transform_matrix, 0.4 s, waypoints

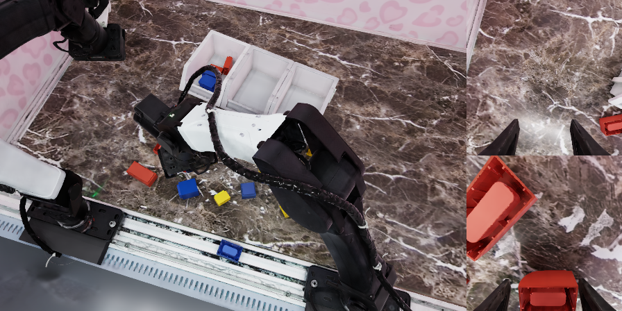R 182 106 17, 15 10 -98, 58 -81 0, 70. L 336 334 151, 38 12 -92, 29 -96 0, 52. Camera -93 -75 714, 42 11 -90, 27 -96 1
right matrix: 0.799 0.583 0.146 0.182 0.573 -0.813 0.104 0.106 0.180 0.000 -0.984 0.017; gripper: 0.070
left matrix: 0.877 0.293 0.381 0.336 0.269 -0.956 0.116 0.334 0.398 0.001 -0.917 0.151; gripper: 0.052

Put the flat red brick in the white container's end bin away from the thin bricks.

right matrix: 0.799 0.584 0.144 0.182 0.574 -0.812 0.103 0.106 0.177 0.000 -0.984 0.017; gripper: 0.028
left matrix: 0.878 0.286 0.383 0.336 0.263 -0.958 0.111 0.334 0.399 0.003 -0.917 0.151; gripper: 0.051
